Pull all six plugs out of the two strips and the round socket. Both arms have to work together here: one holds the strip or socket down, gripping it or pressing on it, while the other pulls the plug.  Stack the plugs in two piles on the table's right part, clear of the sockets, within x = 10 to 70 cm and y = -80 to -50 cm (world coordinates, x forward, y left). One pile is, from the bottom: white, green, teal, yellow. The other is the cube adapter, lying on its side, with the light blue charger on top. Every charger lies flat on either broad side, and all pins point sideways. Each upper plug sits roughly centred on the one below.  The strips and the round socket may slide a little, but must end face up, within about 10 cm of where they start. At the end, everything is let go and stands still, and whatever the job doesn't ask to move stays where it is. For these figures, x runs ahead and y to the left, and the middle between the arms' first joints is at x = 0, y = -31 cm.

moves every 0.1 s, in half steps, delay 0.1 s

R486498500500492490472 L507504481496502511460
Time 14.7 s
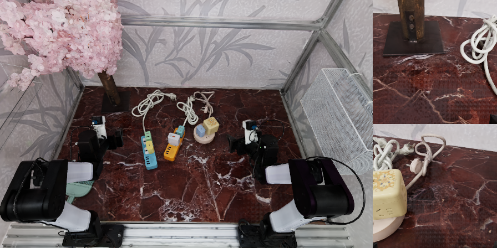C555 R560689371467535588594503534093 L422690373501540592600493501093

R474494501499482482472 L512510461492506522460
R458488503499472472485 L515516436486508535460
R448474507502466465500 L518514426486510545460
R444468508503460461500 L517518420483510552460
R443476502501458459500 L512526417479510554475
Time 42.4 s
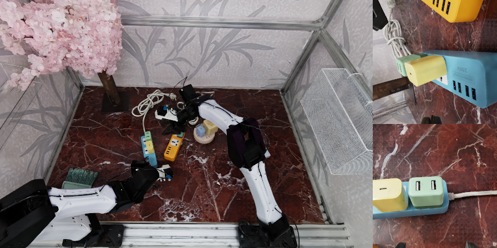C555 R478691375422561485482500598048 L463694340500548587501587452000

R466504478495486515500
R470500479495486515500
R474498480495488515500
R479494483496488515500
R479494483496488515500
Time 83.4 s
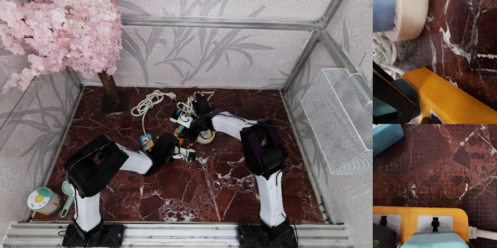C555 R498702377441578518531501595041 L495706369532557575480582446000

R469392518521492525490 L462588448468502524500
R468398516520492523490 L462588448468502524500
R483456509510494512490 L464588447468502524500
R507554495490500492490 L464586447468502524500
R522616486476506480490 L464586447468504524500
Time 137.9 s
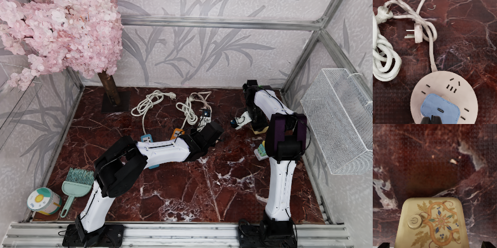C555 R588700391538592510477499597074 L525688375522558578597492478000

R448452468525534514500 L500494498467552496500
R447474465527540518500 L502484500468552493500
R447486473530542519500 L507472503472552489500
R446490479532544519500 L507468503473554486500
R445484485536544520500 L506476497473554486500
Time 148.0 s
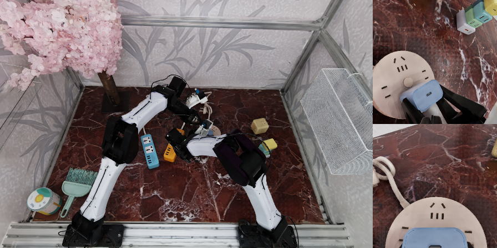C555 R530701377558539572578501437042 L522686380579560485530442424000

R495500481500460500490 L504518501
R489498484500456500490 L507536503
R487498486500456500490 L518554501500502500500
R488498488502458500490 L526572496
R485498495502466500490 L523570494
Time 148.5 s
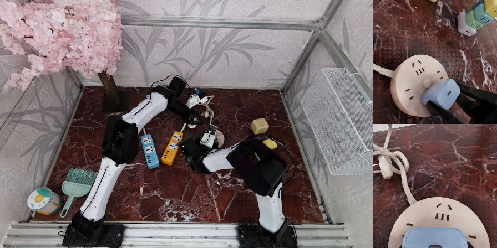C555 R534701371540539583590500457042 L523686381579559486529444422000

R482498501502476500490 L525578492492502503500
R480498503500484502490 L530576487493502505500
R482498503500488502490 L532572486494502503500
R482498503501490504490 L526558487
R484498503501490504490 L523554490
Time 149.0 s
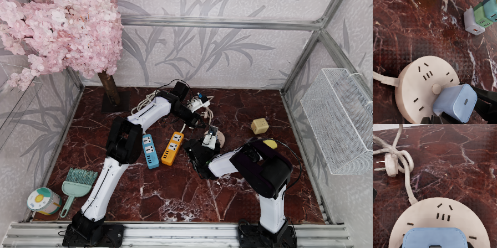C555 R534701370534539586593498464042 L526693381579559486528444422000

R486498502501492506490 L517556491494500503500
R488498502501494506490 L515560491495500505500
R490498502 L516564487493500505500
R494498501 L516564485493500505500
L516564485493500505500
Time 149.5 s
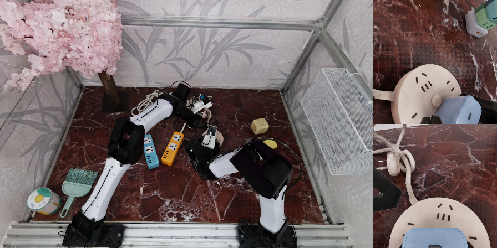C555 R533701371530539587595499468042 L528695381580559487528444422000

L514560485493500505500
L510554488493500505500
L508550486493500505500
L506548487493502505500
L506548487493502505500
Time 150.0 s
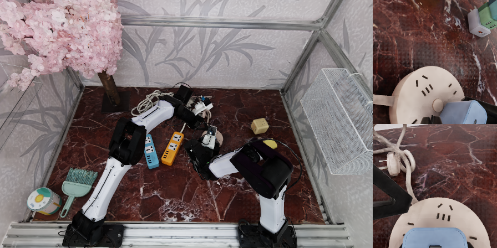C555 R532701371529539587595499468042 L530697381580559487528444422000

L506548487493502505500
L504540489495502505500
L505522491
L502506498
hold
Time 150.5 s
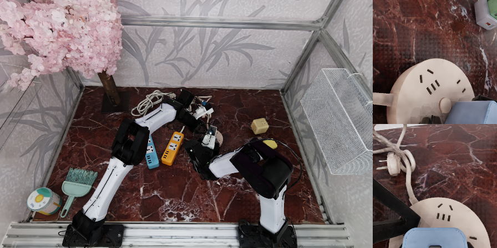C555 R532701371529539587595500468042 L530703379578561484529442424000

L498498502
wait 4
L496516499498498502500
L494536499499498504500
L485562496496496513500
L477582496494492521500
L468606491489490528500
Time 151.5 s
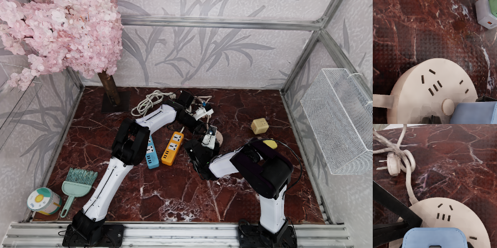C555 R532701371529540587595500468042 L531705379578560484528442423000

L468604491489490528500
L466604490489490530500
R498500498500510500490 L466604490489490530500
R495500497500520500490 L466602490489490530500
R498468502508524501490 L464604490487490533500
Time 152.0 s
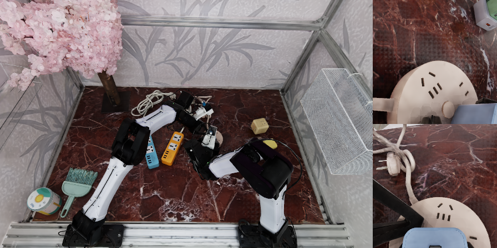C555 R532701371530540587594501467042 L531705379580558484527443423000

R503440506518524501490 L463604488487490533500
R505444505520520499490 L465604486485490533500
R508416513529522501490 L465604486485492533500
R511386518537526502490 L465602486485490533500
R511388518537524502490 L465602486487490533500
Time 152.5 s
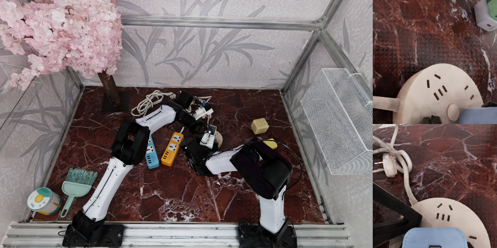C555 R532701370534542584593500462042 L531705380580558485527443423000

R511390518537524502490 L467602487487490533500
R511392518539524503490 L465604488487490533500
R510392521539524505490 L464604490487490533500
R510392521539524505490 L464604490487490533500
R510392521541524505490 L464602490487490533500
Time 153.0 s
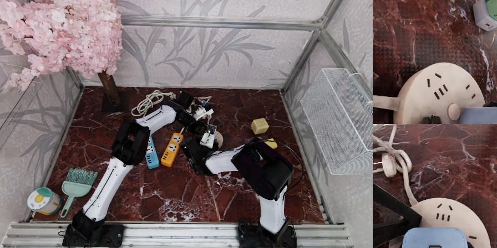C555 R532700370535543583592498462042 L531705379580558484527442423000

R510394521541524505490 L464604490488490535500
R510398521542522507490 L462606492490490534500
R508404521540522507490 L460610493488488537500
R508412521540522507490 L460616491488488539500
R507418519538522508490 L460622491488488539500
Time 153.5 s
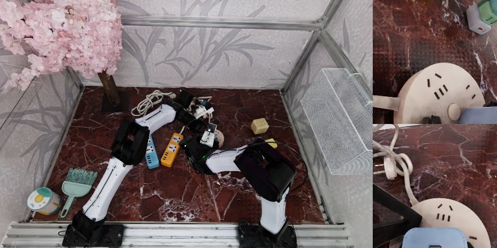C555 R532698370536542583592496462042 L532702379581556483524442423000

R507428517536520508490 L459630489487488541500
R506438513532518509490 L457640485485488543500
R506446511530516509490 L456648483484488545500
R504452510528514509490 L456656481482486548500
R504458510526512510490 L454660480480486548500
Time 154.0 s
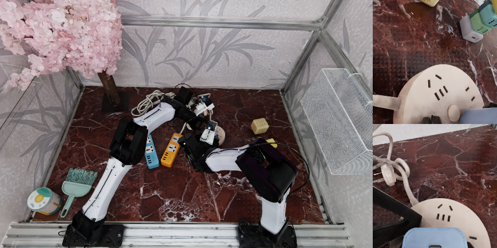C555 R533693371540537584591498458042 L533697381584553485521444420000

R504462510524510510490 L453666478480486550500
R502466510522510510490 L452668478478486550500
R501468508520510509490 L452672478478486550500
R501470508520508509490 L451674476476486551500
R501470508520508509490 L452674478476486551500
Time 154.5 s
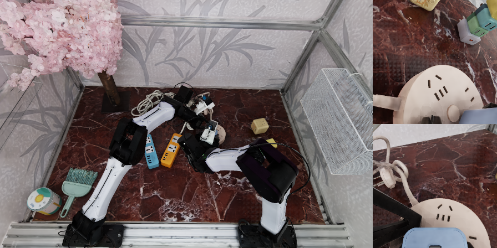C555 R533691371541535584590499457042 L533695381584552486520444419000

R502470510520508509490 L452674478476486551500
R501472508520508509490 L451676476477486553500
R499474508518508509490 L449678476477486553500
R499474508518508509490 L449680476477486553500
R500500500500500500490 L500500500500500500500
hold
L498510500
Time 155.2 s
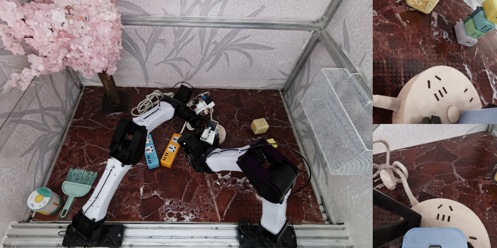C555 R533689371542533585590501456042 L533692381586549485517444419000

R502522500493498497490 L497536496498496513500
R502546498487496494490 L497564494493494519500
R501554496484494493490 L495574493492494522500
R499552496484494493490 L495574493492494522500
R497576492481492493490 L494574491492494522500
R490622488473488495490 L494574491492494522500
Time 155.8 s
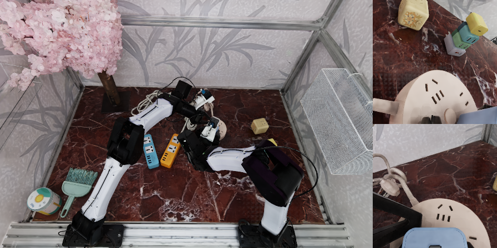C555 R533684372543529586588507454042 L533686382588545485514446417000

R489642482467486496490 L496572490489494520500
R492630479466486492490 L498564488491496516500
R508610476463486486490 L500546488492498512500
R521590480464490482490 L497524492493500507500
R527580479466492480490 L496510499
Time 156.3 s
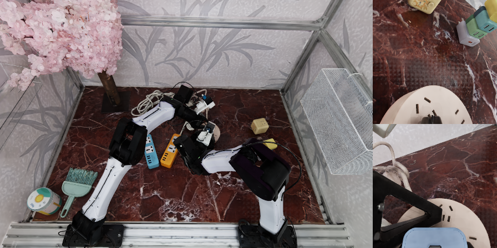C555 R528691372538531587589514456042 L533694381585551486520445419000

R531580478466492478490 L496508499
R531580478465492476490 L496506499
R533576478467494475490 L496502501
R533568478471496475490 L498494500
R531554480474496476490 L501482504
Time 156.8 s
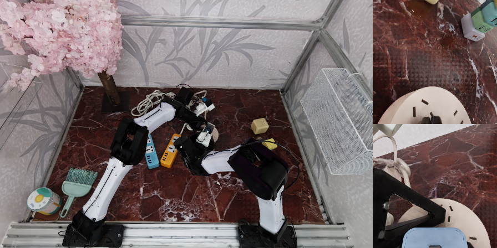C555 R527695372535534587590513458042 L532699381583554485522443421000

R528542483478498479490 L503470508507500493500
R519534482481498483490 L506464509508500490500
R513530481483498487490 L508464509508502490500
R512524486488498488490 L507466507508502490500
R508518488490498492490 L507466505507502491500
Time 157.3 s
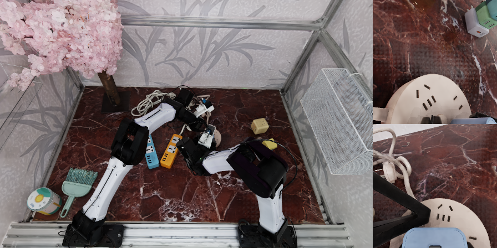C555 R530699371537538585591505458042 L532700380582555484524443421000

R505512491493500493490 L507468503507502491500
R503506495 L506470501505502493500
L504474499503500495500
L502476500
L500480500
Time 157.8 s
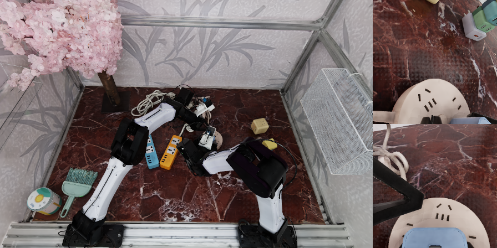C555 R532701370538539583591500458042 L533698381583553485522444420000

L500488500
hold
L498510498
L498510498
L500508498
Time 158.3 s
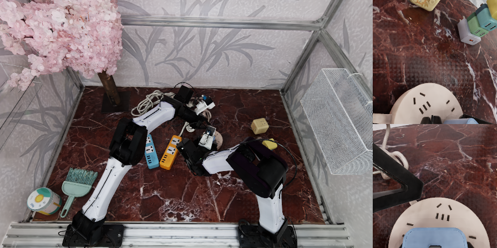C555 R532701370539540583591499458042 L533695381584552486521445419000

L500508498
L500508500
L498506502
L500504502
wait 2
L501512496502506500500
L504532485508516501500
L504550475514526500500
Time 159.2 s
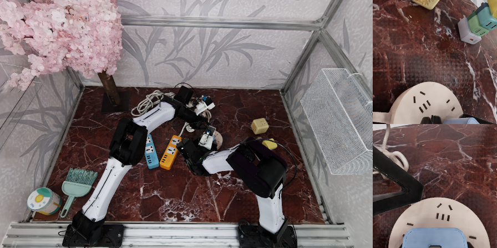C555 R531701370539540583591499458042 L533695381584552486521445419000

L505560471514528500500
L503564471506522501500
L502556475498514502500
L501540484496510501500
L500534488496506501500
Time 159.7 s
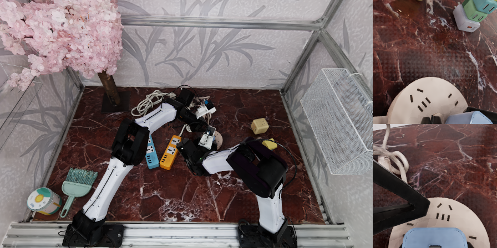C555 R531701370539540583591499458042 L533699379583553482512452413000

L500534488494506501500
L500534490494504501500
L500532490494504503500
L501522494
L501506496
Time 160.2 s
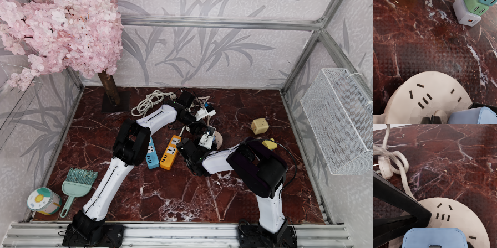C555 R531701370539540583591499458042 L533702377582553479510450414000

hold
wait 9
L498516502500498502500
L496536501499496506500
L488564500496494513500
L479592498494492521500
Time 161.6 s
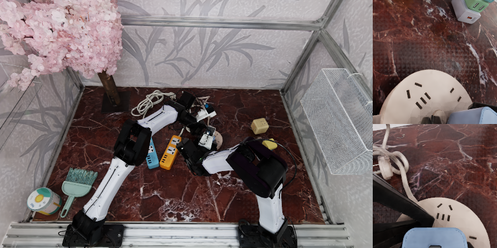C555 R531701370539540583591499458042 L533703376582553478509450414000

L471614497491490528500
L471606497490490526500
L471604495490490526500
L471604495490490526500
L471604495490492526500
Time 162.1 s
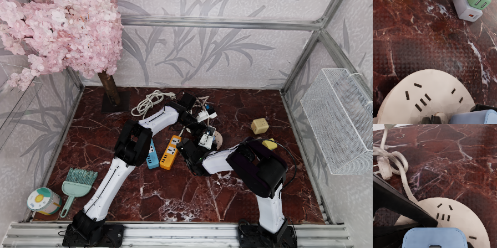C555 R531701370539540583591499458042 L534704376581554478509451414000

L471604495490490526500
L471604495490492526500
L471604495490492526500
L471604495490492526500
R500482502506502501490 L471604495490490526500
R501464506511504502490 L471604495490490526500
R504436510519510503490 L471604495490492526500
R506410513527514503490 L471604495490492526500
R506412513525514504490 L471604495490492526500
R506414513525512504490 L471604495490490526500
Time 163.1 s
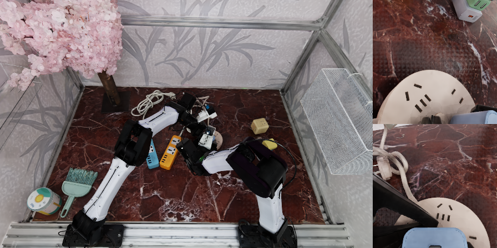C555 R531701370539540583591499458042 L534704376582553478509451414000

R506414513525512506490 L471604495490490526500
R506416513527512505490 L469606495490490526500
R506416511527512505490 L469604495491490528500
R504416513528512507490 L469604495491490528500
R504418511525512506490 L469606495491490528500
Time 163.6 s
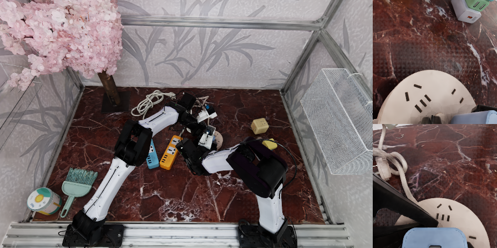C555 R532701370540540583591498458042 L534704376582553478508451413000

R504422513526512508490 L467606496489490530500
R502426514526512508490 L467610496489490532500
R500434514526512508490 L465616496490488534500
R500444512523510506490 L462626494490488536500
R498454513521510504490 L460634493488486539500
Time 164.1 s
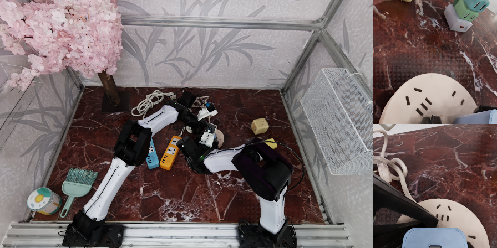C555 R532697370540539583590498457042 L536700377584548477504451413000

R498458511521510504490 L460636491489486541500
R498460511519508507490 L458640491487486543500
R497466509517508507490 L458646489486486545500
R497472507515506505490 L456650489484484545500
R499474506513506504490 L454654490484484547500
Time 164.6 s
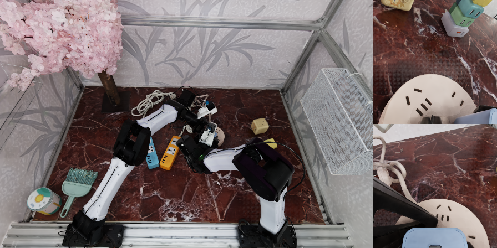C555 R532694371542536584590500455042 L536698378586546477502453412000

R499478504513506504490 L454658490484484547500
R501480504511504504490 L455660487484484547500
R501480504511504502490 L455660487484484547500
R500482502511504502490 L455662487484484549500
R502484502511504502490 L457664487484484549500
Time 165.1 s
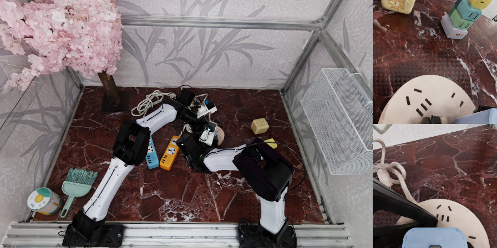C555 R532693371542535584589501455042 L536696378586545478502453412000

R502486502509504503490 L457666485482484550500
R502486502508504501490 L457666485482484550500
R502486502508504501490 L457666485482484550500
R500500500500500500490 L500500500500500500500
hold
L500510500
R504524499493498497490 L497536494496496511500
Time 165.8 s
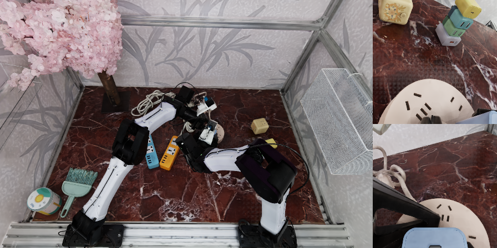C555 R532690371542532585589504455042 L536692379588542477498454411000

R506542497489498496490 L495560493493496516500
R505548495487496496490 L494566491491494518500
R505546495487496496490 L494566491491494518500
R505546495487496496490 L489560496495492517500
R505544495487496496490 L477538506503486518500
R505544495487496496490 L460508517513478516500
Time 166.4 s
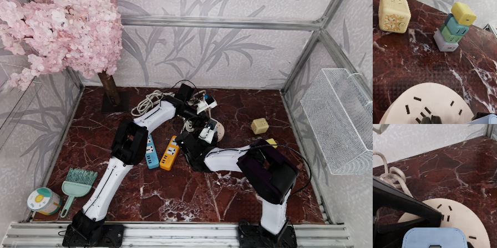C555 R531687372542530586589506454042 L536689379589540477497456410000

R507538495487498496490 L442474528523468514500
R511536494487498494490 L432444532530464511500
R515536491484498489490 L430426541534464506500
R514540489481498485490 L446422542535470500500
R514540485481496483490 L472430535528480495500
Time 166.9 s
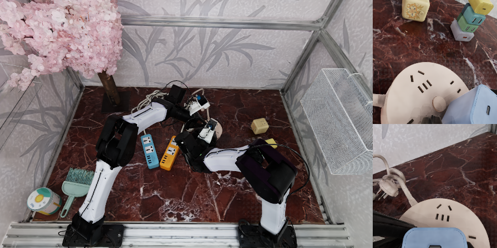C555 R529687373540529587588514455042 L526687380587549495513466407000

R514538487481496483490 L490450524519488495500
R512532488483496485490 L497468517513492496500
R510526490485496486490 L496476511510494498500
R508520490488498488490 L495476507508494499500
R505512493490498492490 L495476507508494499500
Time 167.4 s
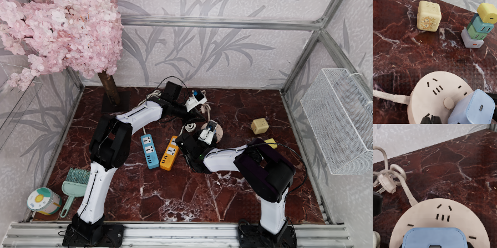C555 R531690372541532586589508455042 L524683383588548503518473405000

R503506495495500495490 L497474505506496497500
L497472507508498497500
L499476504506498497500
L498490502
hold
